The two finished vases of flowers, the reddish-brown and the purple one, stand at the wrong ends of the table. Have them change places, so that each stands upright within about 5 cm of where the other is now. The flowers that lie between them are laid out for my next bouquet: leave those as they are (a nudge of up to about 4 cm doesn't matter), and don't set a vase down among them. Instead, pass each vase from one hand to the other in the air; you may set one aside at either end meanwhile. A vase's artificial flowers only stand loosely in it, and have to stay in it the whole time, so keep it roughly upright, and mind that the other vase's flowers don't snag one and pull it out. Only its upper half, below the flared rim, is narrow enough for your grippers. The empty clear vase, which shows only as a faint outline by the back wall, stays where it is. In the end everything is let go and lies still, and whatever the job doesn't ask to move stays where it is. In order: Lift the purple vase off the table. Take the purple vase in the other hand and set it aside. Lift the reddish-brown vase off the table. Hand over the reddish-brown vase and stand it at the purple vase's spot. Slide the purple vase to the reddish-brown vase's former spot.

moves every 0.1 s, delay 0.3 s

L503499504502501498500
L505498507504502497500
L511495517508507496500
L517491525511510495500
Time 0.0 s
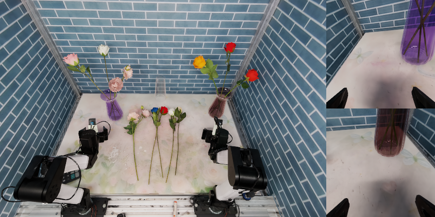C550 R579708383515546587599499483093 L403698379473533590595521521093

L523485533515514494500
L526476538519516494500
L527471541521517493500
L525470538521517493500
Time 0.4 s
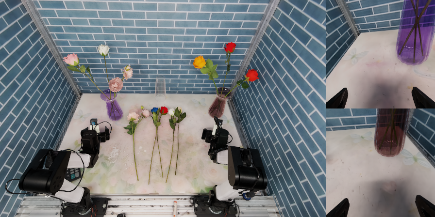C550 R579708383515546587599499483093 L408701384482531593598516514093

L519472529517513494500
L517474524515512494500
L515478520513510495500
L513483519511510495500
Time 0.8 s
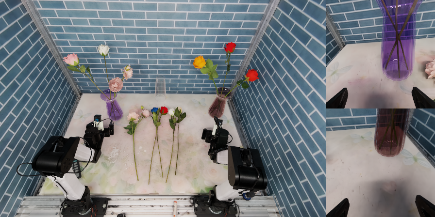C550 R579708383515546587599499483093 L414698394497518598600509502093

L511487516509509496500
L509487514508507496500
L507488510507505497500
L507489509506505497500
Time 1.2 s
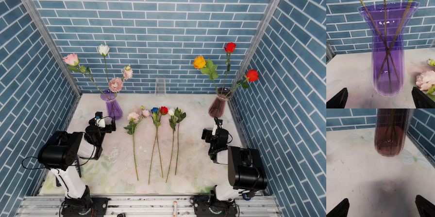C550 R579708383515546587599499483093 L417695399504511599600506495093

L506491509506505496500
L507492511506505496500
L506492511505505495500
L505492508505504496500
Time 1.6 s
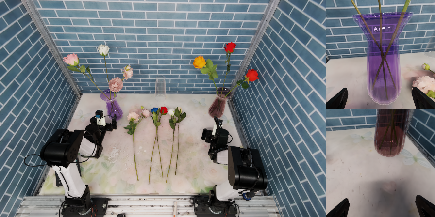C550 R579708383515546587599499483093 L419694401509507599600503491093

L503492506504503497500
L501494505503502499500
L500495504
L500496504
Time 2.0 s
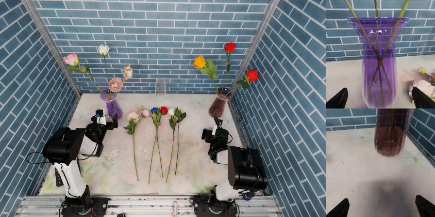C550 R579708383515546587599499483093 L421693403512504599599500488093

L500496504
L500497503
L500498502
hold
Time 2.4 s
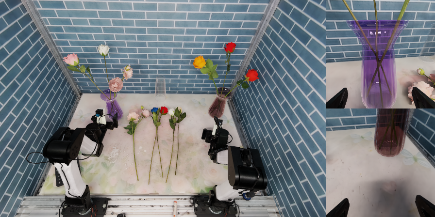C550 R579708383515546587599499483093 L421692403513503599599500487093

hold
hold
L500500504501500499500
L500499509502500499500
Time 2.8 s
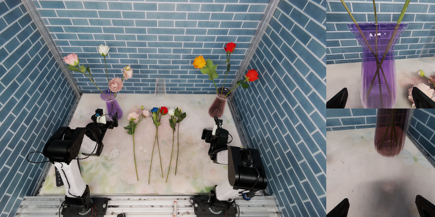C550 R579708383515546587599499483093 L421692404514502599599500486093

L501498519504500499500
L502497526506500499500
L502497521505500499500
L502497518505500499500
L502497516504500500500
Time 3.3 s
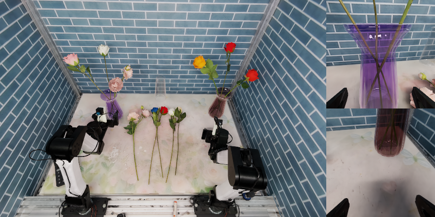C550 R579708383515546587599499483093 L421691409514498599599500486093

L502497518505500500500
L502499513503500500500
L502500510502500500500
L503500508502500500500
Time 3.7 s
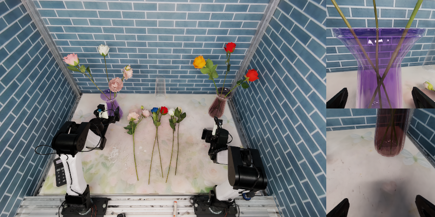C550 R579708383515546587599499483093 L421691416514493599599500486093

L503499509
L503501509502500500500
L503502507
L503502506
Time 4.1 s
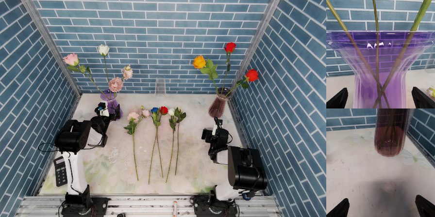C550 R579708383515546587599499483093 L422690419514490599599500486093

L503502506501499499500
L502501504
L502503503
L501503500
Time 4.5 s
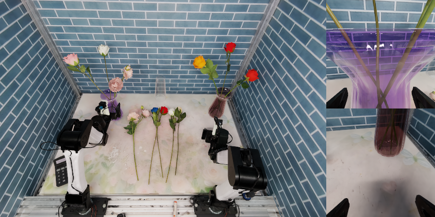C550 R579708383515546587599499483093 L422690421514488598599500486093

L501502500
L501502500
L501502500
L501502500
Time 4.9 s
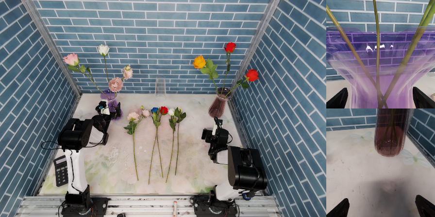C550 R579708383515546587599499483093 L422690422514487598599500486093

L502502500
L502502500
L501502500
hold
hold
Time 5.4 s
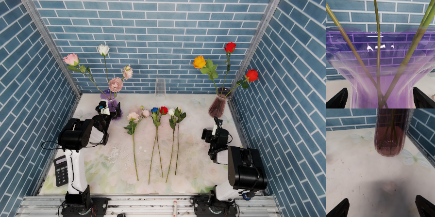C550 R579708383515546587599499483093 L422690422513487598599500487093

hold
R495496501501497500500 L500500500499500501460
R490493502502494500500 L500500500499500501460
R480484504504488500500 L500500500499500500460
R470476507505482499500 L500500500499500500460
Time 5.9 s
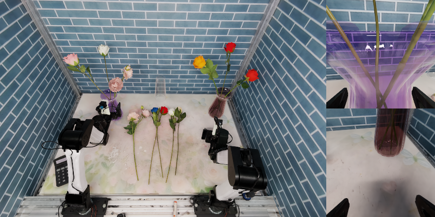C550 R579708383515546587599499483093 L422691422513487598599500487078

R462469508507478500500 L500499500499500500460
R459468509507476500500
R458467510507475500500 L500494500499502500490
R458468510507475500500 L500489500499504500490
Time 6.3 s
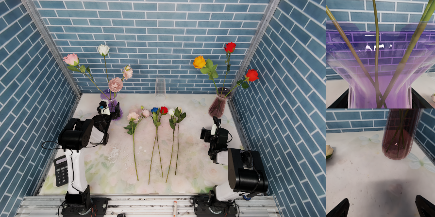C550 R571703384502542591600500498093 L422691422513487598599500487079

R457467509507475501500 L502476499499509500490
R457467508507474502500 L507464497500514500490
R457467507507474502500 L511452494502518500490
R457466506507474502500 L516441490505521499490
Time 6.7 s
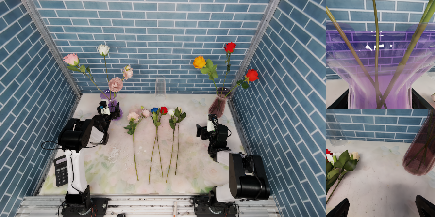C550 R562695387484537592598500517093 L422690422514490598599499486079

R456466505507474503500 L523431486509524499490
R467476502504480502500 L521432487513519499490
R468478502504480502500 L523422485517520498490
R478489500501486501500 L517422489520515498490
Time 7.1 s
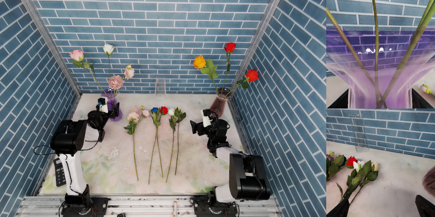C550 R550686390462530588592500540093 L424690421529503596596495471079

R484493500500490501500 L511423491522511499490
R490498499499494501500 L505423495524506499490
R494500500499496500500 L501422497526503500490
R495500500 L500422498526502500490
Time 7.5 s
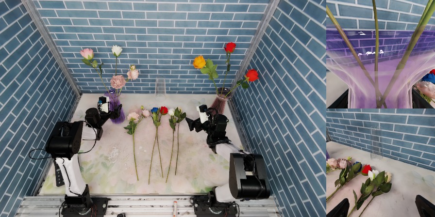C550 R544680391450525583585499552093 L429690418543509590590489458079

R496499501 L500422498526502500490
R497499501 L500424498526502500490
R486490503502492501500 L511424493524508499490
R476482504503486503500 L522431488521514499490
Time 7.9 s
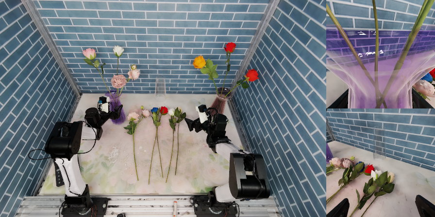C550 R543680390448526581584500554093 L430686418545506589589490456079

R467475505504481504500 L533445483517519499490
R464473504504478504500 L540459482513522499490
R463475502504477505500 L544471482510523499490
R463477501503477505500 L548476482508524499490
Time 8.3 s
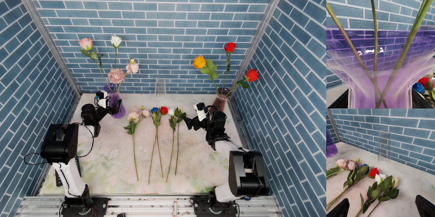C550 R537676392439523576578500563093 L433671416553495585585494447079

R463479500502477505500 L550479482507523499490
R463477500501477505500 L548481483507522499490
R464476500501477506500 L546486484505521499490
R464477500501477506500 L544490486504521499490
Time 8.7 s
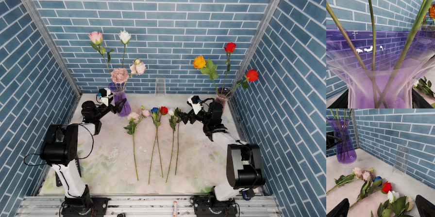C550 R524666395420515559559499581093 L448664411573491567567495426079

R465479499500477506500 L544495488503520499490
R465479500498477506500 L544501490501520500490
R466478499497477506500 L545509492499519500490
R469479499496478506500 L542515494498518500490
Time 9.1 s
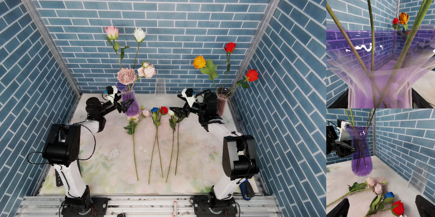C550 R513658397409508541541496591093 L459657406585487551551499414079

R478487498495484505500 L531518498497512500490
R485493497494488503500 L526518500497510500490
R490496498494491503500 L522517502497507500490
R492495500496493502500 L521515504498506499490
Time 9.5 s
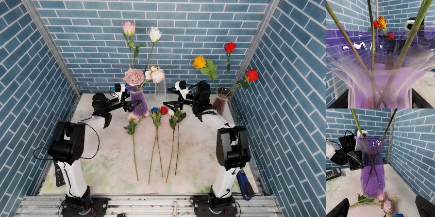C550 R502649398402502519518496598093 L473654401595487529530500405079

R492496501496494502500 L521515504498505499490
R494499501496496501500 L517517505497504499490
R497500501497498501500 L515518506498502499490
R499502502497500501500 L513518507498501499490
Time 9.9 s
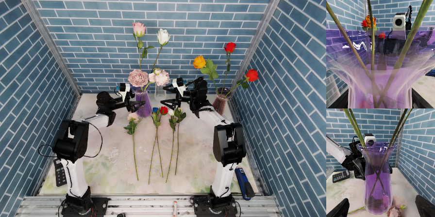C550 R499647398401500510510498599093 L478653399597487520520500402079

R500503502497501500500 L513517508498501499490
R500503503497501500500 L514516508498501499490
R500504503497501500500 L514516507498501499490
R500504503497501500500 L512517508
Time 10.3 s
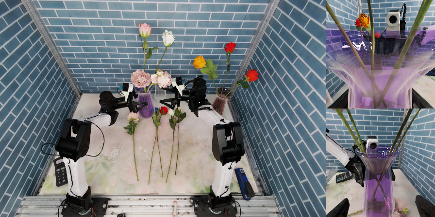C550 R499647398400500509509498600093 L480654398598488516516499401079

R500503503 L509518509
R501502502 L507519511498497499490
L505519512498497499490
L505519512498497499490
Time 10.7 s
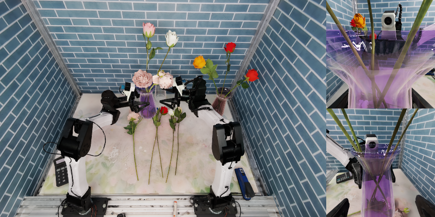C550 R499648398400500509509500600093 L483653397599488512512500401079

L504518511497496499490
L503511508497496499490
L501503505499497499490
L499498502
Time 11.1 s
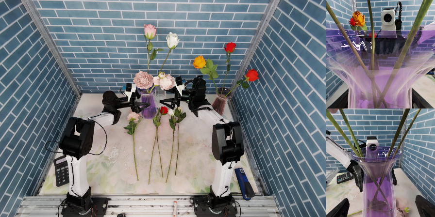C550 R499648398400500509509501600093 L484658399599488512512498401079

hold
hold
hold
hold
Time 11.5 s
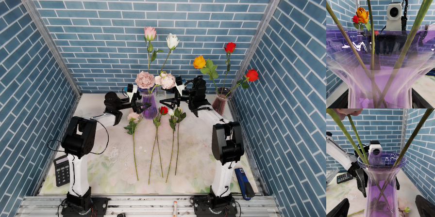C550 R499648398400500509509501600093 L484658400598487515514497401079

R495501500
R490502500
R479504502
R469506503
R474505503
R476501504
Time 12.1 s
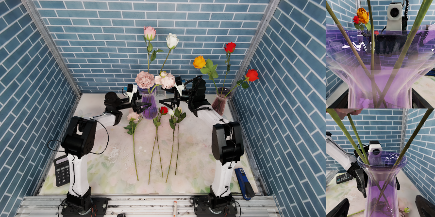C550 R495649398400500508508501600093 L484658400598487515515497401079

R480498505
R480496506
R485497506
R485499503
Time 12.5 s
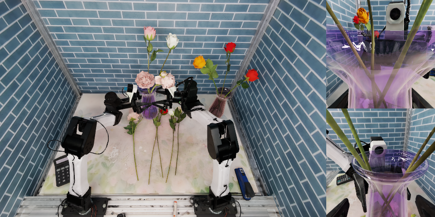C550 R488650398400501507507502600093 L484658400598487515515497401079

R487499503
R488498503
R489498503
R490498503
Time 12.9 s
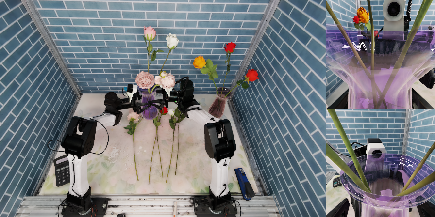C550 R483650399400500508508501600093 L484658400598487515514497401079

R491499503
R490500503
R492500502
R495500501
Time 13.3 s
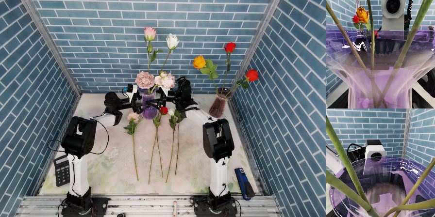C550 R480650400400500509509500600093 L484658400598487514514497401079

R497500501
R498500501
R498500501
R498500501
